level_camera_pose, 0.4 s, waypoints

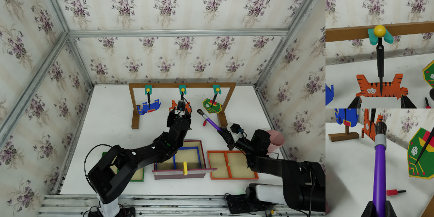R 285 762 449, -69 19 70, 68 -18 71, 15. L 80 670 508, 16 14 98, 99 2 -17, 46. Camera 891, 0 79 61, 100 0 0
R571691362431519570568482571015 L520668377516514598599502483046

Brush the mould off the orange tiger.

R575687368429514569560461570000 L520667378517512598598501483046
